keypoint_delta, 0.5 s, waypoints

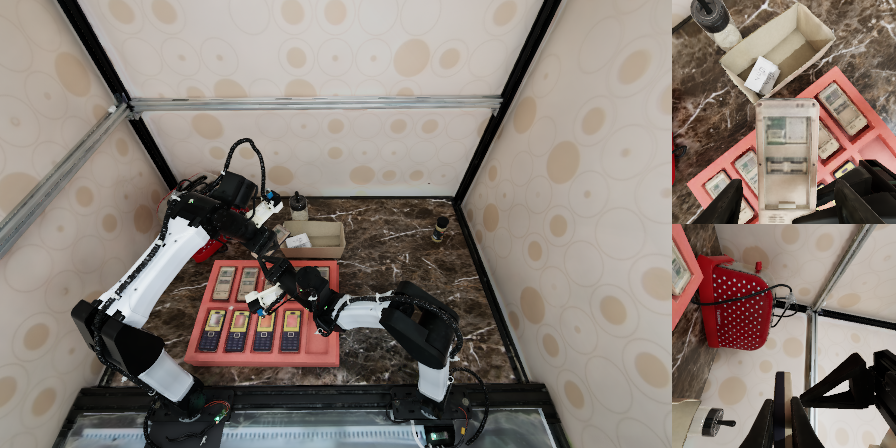R -191 666 429, -78 -1 62, -12 -98 -16, 14. L -184 623 469, 30 88 38, 78 0 -62, 64. Camera 885, 0 77 64, 100 0 0

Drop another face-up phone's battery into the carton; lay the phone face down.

R499501500498488497502516502 L506519505497505495489503500
